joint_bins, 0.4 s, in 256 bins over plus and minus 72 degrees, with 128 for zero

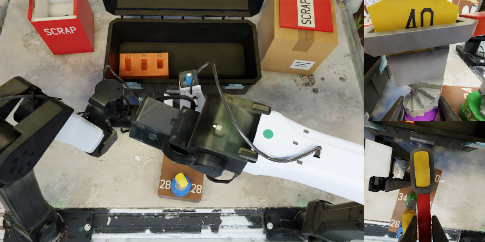R joints 69 93 88 -76 22 57, 171 -30 203, 39 0 -92, 16 -98 7, 16. L joints -32 113 31 70 59 12, 241 -13 106, -2 -99 -11, -100 2 -3, 45. Camera 4 9 721, 35 -2 -94, -1 -100 2

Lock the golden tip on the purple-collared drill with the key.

130 136 137 124 130 136 0 128 128 128 129 128 127 68
